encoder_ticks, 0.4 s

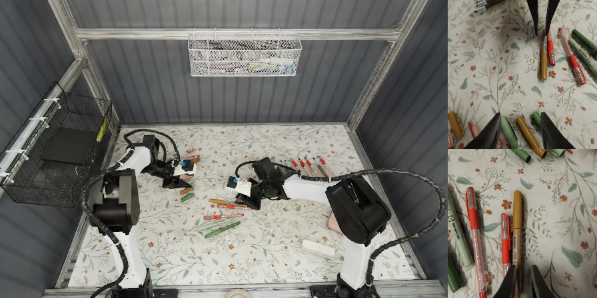R joints 33 110 63 -11 -26 -38, 324 2 32, 14 64 -75, 98 -19 2, 19. L joints 1 113 82 -55 49 99, 378 184 93, 5 -75 -66, -98 9 -17, 46. Camera -134 61 877, 64 -1 -77, -2 -100 -1
2419,3301,2764,1925,1747,1613,19,2059,3338,2978,1423,2606,3171,46

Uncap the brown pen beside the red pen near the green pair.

2419,3301,2762,1923,1749,1614,19,2059,3338,2978,1423,2606,3171,46
